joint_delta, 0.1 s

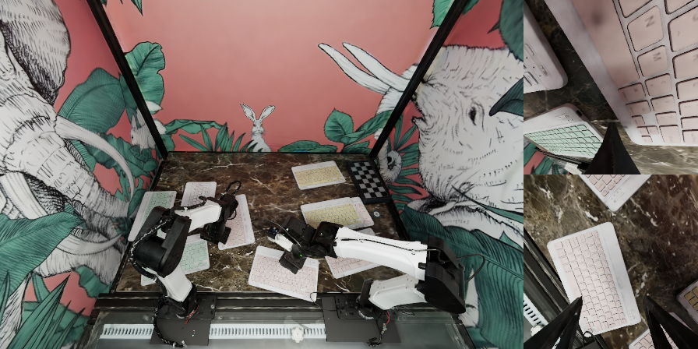R joints 61 79 52 -44 0 0, 148 -46 92, 16 28 -95, 86 -51 -1, 79. L joints -22 97 51 -52 -12 -10, 229 242 14, -4 23 -97, -24 -95 -22, 0. Camera -132 60 869, 64 -1 -77, 0 -100 1

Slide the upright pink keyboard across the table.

R487499512479502591501 L459534538473529453500
